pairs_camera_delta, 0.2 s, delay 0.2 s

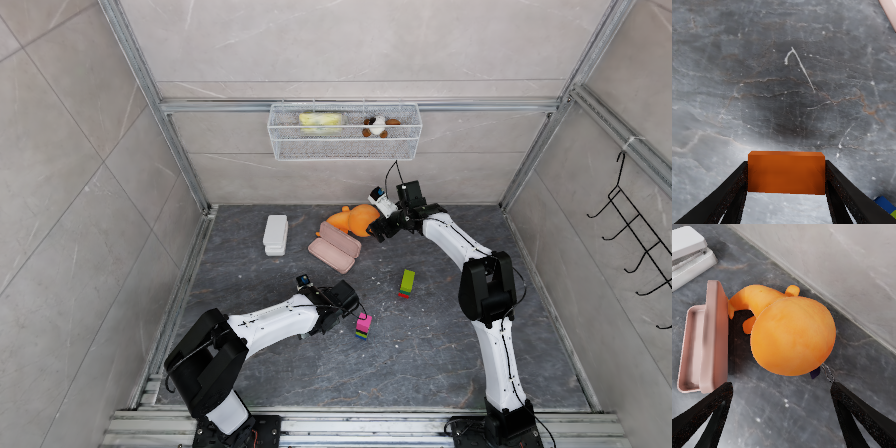R 141 -2 1033, -47 9 88, 72 -54 44, 94. L -66 264 875, -21 29 93, 91 -30 29, 63. Camera 901, -1 -65 -76

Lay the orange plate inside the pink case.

R: position x=+0 y=+0 z=+0 grip=+1 | L: position x=+18 y=-50 z=+33 rotation rx=+1.0 ry=+11.2 rz=+10.3 grip=-41
